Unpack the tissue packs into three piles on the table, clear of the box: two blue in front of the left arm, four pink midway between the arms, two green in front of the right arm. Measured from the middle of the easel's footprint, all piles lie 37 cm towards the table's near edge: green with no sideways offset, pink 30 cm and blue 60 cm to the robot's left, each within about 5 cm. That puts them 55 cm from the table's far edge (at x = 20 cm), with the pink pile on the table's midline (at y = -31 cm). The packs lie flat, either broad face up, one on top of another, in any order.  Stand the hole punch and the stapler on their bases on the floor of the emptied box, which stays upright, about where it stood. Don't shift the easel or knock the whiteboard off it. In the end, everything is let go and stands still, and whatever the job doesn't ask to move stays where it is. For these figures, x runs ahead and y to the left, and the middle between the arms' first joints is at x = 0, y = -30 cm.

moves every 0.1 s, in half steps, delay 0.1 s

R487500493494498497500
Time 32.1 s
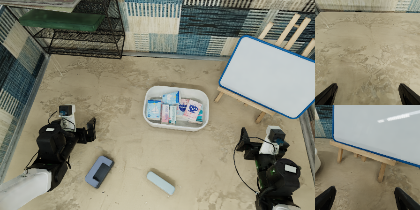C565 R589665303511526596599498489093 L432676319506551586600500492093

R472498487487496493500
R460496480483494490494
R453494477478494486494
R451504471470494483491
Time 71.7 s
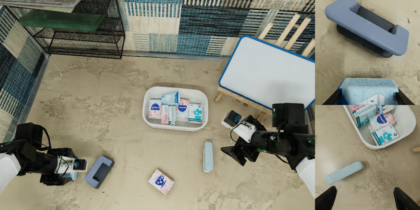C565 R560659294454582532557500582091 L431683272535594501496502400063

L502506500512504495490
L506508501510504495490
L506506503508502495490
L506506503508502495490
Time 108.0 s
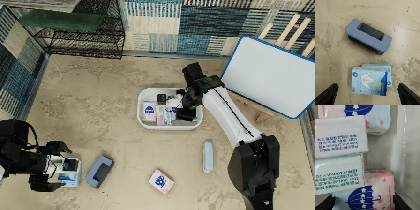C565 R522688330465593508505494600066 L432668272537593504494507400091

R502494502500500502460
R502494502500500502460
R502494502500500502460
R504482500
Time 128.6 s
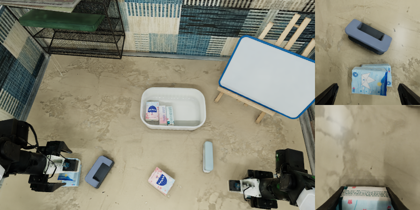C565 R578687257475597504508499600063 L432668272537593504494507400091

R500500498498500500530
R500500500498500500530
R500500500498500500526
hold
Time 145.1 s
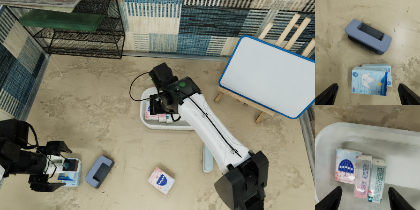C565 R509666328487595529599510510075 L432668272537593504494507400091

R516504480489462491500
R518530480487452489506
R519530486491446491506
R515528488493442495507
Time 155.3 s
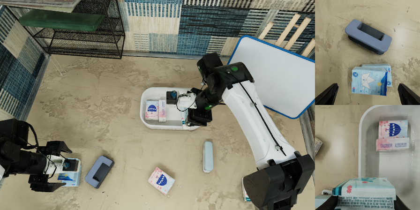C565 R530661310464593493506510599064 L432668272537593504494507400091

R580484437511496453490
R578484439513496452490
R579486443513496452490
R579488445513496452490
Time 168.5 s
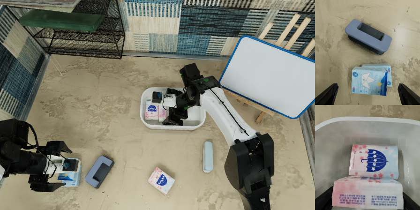C565 R509684326439579497499503600091 L432668272537593504494507400091

R495480507508500499500
R495480507508500499500
R497480506
R499480506
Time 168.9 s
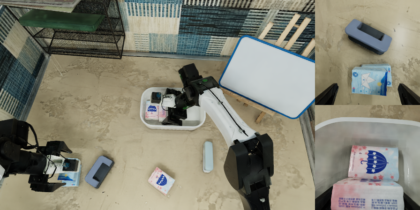C565 R508684326439580498499502600091 L432668272537593504494507400091

R501482506
R500488504
R500494504
hold
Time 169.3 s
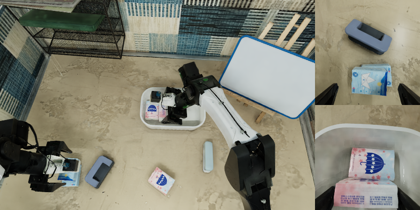C565 R508682327439579500499500600091 L432668272537593504494507400091

hold
hold
R500502500498500500460
R502502500498500500460
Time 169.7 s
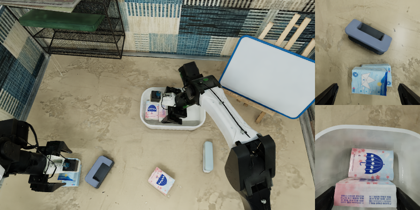C565 R508681327439579500499500600073 L432668272537593504494507400091

R502502500498500500460
R502504500498500500460
R502504500498500500460
R500504500498500500460
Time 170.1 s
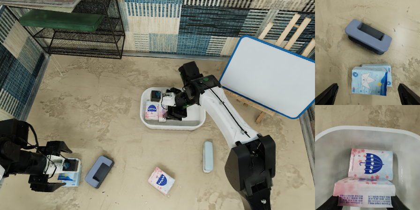C565 R508681327439579500499499600063 L432668272537593504494507400091

R502494498
R504484496
R505466493
R507448491
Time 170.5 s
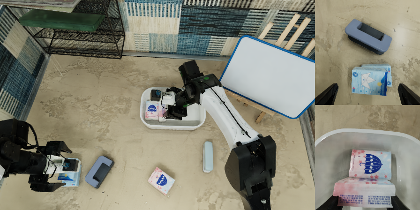C565 R508679327439579500499500600063 L432668272537593504494507400091

R511422489
R514404484
R514400480505498493490
R511410475511494487490
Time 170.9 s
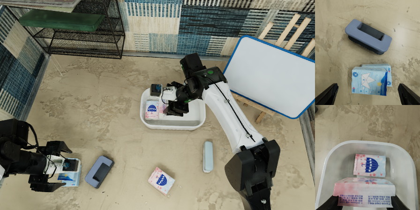C565 R508666327439579502499497600063 L432668272537593504494507400091

R512432463516490476490
R510444457523486469490
R503454447527484467490
R501464448529484467490
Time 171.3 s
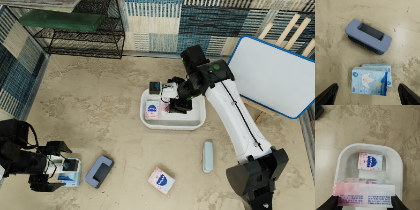C565 R509657322448585506494490599063 L432668272537593504494507400091

R503476453531484467490
R504486461535484466490
R504494461536484464490
R502494460538482462490
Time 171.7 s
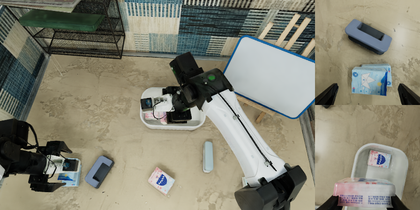C565 R509654312462592512483481597063 L432668272537593504494507400091

R502494460540480462490
R502494460540480460490
R506498459538482458490
R506500461538482458490
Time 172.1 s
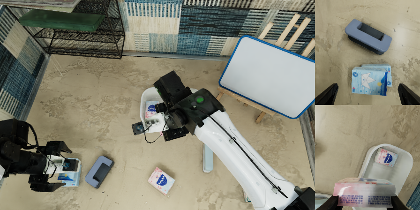C565 R508653302478595522468472590063 L432668272537593504494507400091

R508504459536482456490
R510504459536482456490
R510504459533484454490
R510504459533484454490
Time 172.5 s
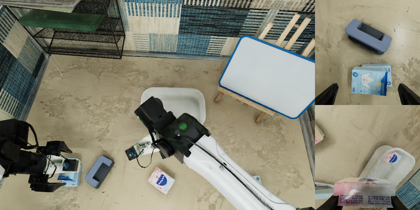C565 R506655292495594533452469582063 L432668272537593504494507400091

R512506459531484452490
R515508456529484451490
R517508456529486451490
R521510454527486449490
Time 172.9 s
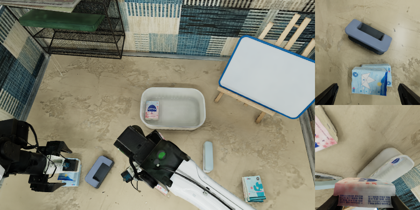C565 R504657284509589545437470572063 L432668272537593504494507400091

R523512451525488447490
R525516451524490445490
R525526451522492441490
R527540451520492438490
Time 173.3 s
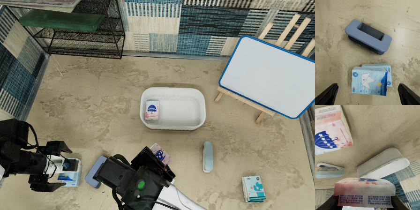C565 R503657276520582554428475564063 L432668272537593504494507400091

R527546453519492434490
R528542457519492436490
R526536459517494450490
R521528468514496464490
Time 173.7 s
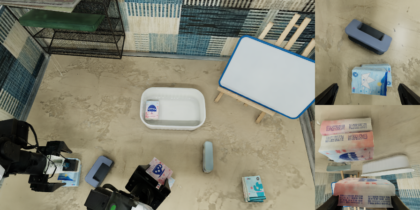C565 R504666265539570560420494559063 L432668272537593504494507400091

R519520474512498477490
R520518482510498481490
R523526490508498479490
R524530495506496479490
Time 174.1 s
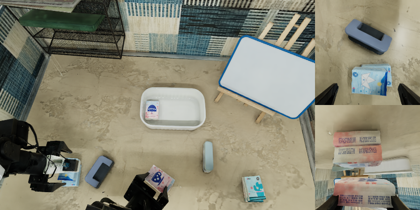C565 R503667262540567562420494559063 L432668272537593504494507400091

R522532500506496479490
R518530500506496481490
R514530503506494485490
R512530503505494485490
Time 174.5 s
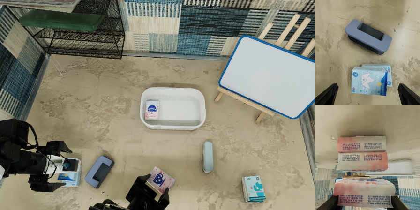C565 R505670261542566562420495560063 L432668272537593504494507400091

R514530503505494485490
R510524503505494485490
R514520503504494483490
R514518503504494483490
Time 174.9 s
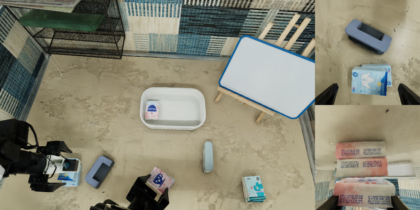C565 R504672261542567562420494560063 L432668272537593504494507400091

R516514500504494483490
R516514500504494483490
R516514500504494481490
R514512501503496486490
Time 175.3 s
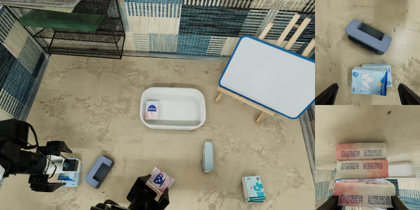C565 R505673261543565563420496559063 L432668272537593504494507400091

R510506501503496490490
R508502499499498494490
R506500499
hold
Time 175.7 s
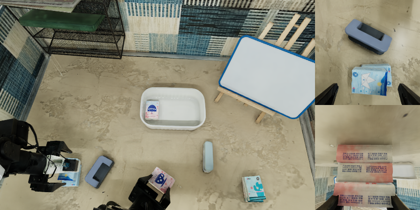C565 R506674262544562565419498558063 L432668272537593504494507400091

hold
R502500498498500498530
R502500498498500498530
R502500498498500498525
